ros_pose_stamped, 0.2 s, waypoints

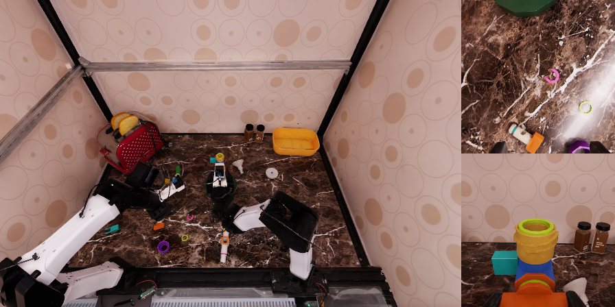R 363 -19 185, 100 3 -1, 3 -100 -1, 45. L 219 165 170, 29 -33 -90, -81 -58 -5, 59. Camera -131 -52 878, 64 -1 -77, -1 -100 1
right_pose: {position: {x: 0.3632, y: -0.0192, z: 0.1847}, orientation: {x: -0.710, y: -0.008, z: -0.704, w: 0.012}}
right_gripper: {position: 0.0454}
left_pose: {position: {x: 0.2193, y: 0.1645, z: 0.1699}, orientation: {x: 0.864, y: -0.451, z: 0.208, w: 0.081}}
left_gripper: {position: 0.0589}

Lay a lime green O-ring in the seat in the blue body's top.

right_pose: {position: {x: 0.3631, y: -0.0226, z: 0.1809}, orientation: {x: -0.716, y: 0.043, z: -0.695, w: -0.050}}
right_gripper: {position: 0.0339}
left_pose: {position: {x: 0.1844, y: 0.1804, z: 0.1334}, orientation: {x: 0.866, y: -0.469, z: 0.159, w: 0.074}}
left_gripper: {position: 0.0594}
